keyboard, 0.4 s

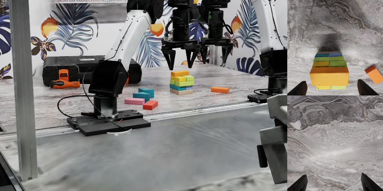R 281 277 1794, 0 100 0, 97 0 23, 81. L 132 264 1597, 2 100 1, 89 -3 46, 75. Camera 360, 0 23 97, 100 0 0

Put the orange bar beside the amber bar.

R> a1 f3 s20 e4 L> a13 r10 s4
